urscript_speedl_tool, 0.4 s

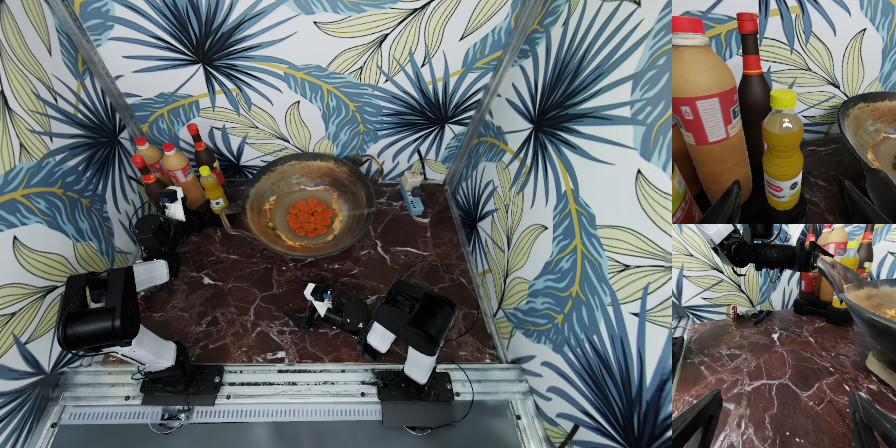R -80 775 315, -91 5 42, 42 2 91, 92. L -393 691 579, 19 5 98, 98 -2 -19, 68. Camera 902, 3 81 59, 100 -4 0

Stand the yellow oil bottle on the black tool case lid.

speedl(in_tool([0.000, 0.000, 0.000, 0.00, 0.00, 0.00]), a=5) # right
rq_move(0) # right
speedl(in_tool([0.000, 0.002, 0.000, 0.01, 0.00, 0.01]), a=5) # left
rq_move(67) # left
